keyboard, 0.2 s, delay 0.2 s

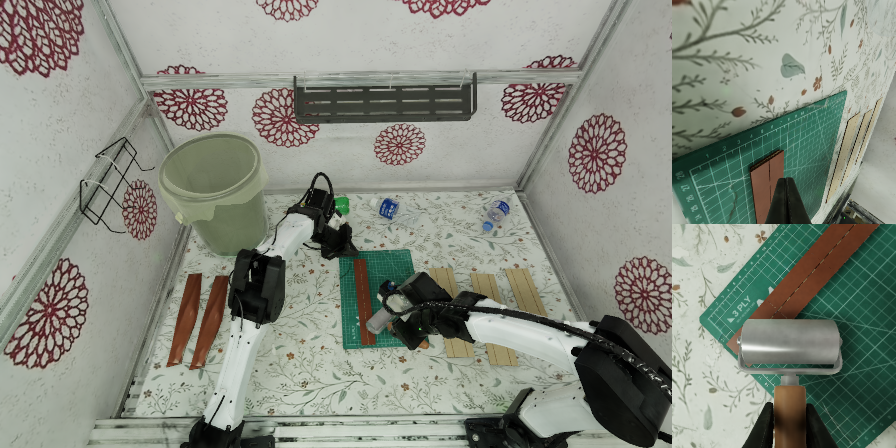R 136 816 345, -38 90 23, 70 11 70, 23. L 40 832 587, 69 72 3, 72 -69 4, 0. Camera 878, -1 77 64, 100 2 0

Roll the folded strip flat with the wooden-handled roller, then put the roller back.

R> d5 f3 s18 i2 q8 j2 x23 L> s1
